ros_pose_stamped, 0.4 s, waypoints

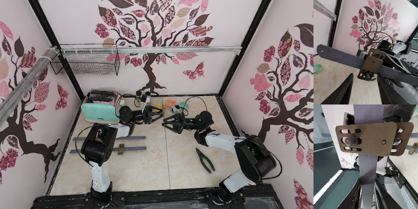R 272 -3 286, -1 99 12, -2 12 -99, 27. L 353 18 261, 2 -99 13, -92 3 40, 50. Camera -147 64 889, 67 -3 -74, -3 -100 2
right_pose: {position: {x: 0.2716, y: -0.0030, z: 0.2857}, orientation: {x: -0.663, y: 0.003, z: 0.013, w: 0.748}}
right_gripper: {position: 0.0269}
left_pose: {position: {x: 0.3533, y: 0.0184, z: 0.2612}, orientation: {x: 0.556, y: -0.354, z: 0.417, w: 0.626}}
left_gripper: {position: 0.0499}

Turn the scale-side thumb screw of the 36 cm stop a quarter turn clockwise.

right_pose: {position: {x: 0.2721, y: -0.0028, z: 0.2862}, orientation: {x: -0.663, y: 0.004, z: 0.012, w: 0.749}}
right_gripper: {position: 0.0000}
left_pose: {position: {x: 0.3522, y: 0.0185, z: 0.2618}, orientation: {x: 0.556, y: -0.353, z: 0.416, w: 0.626}}
left_gripper: {position: 0.0079}
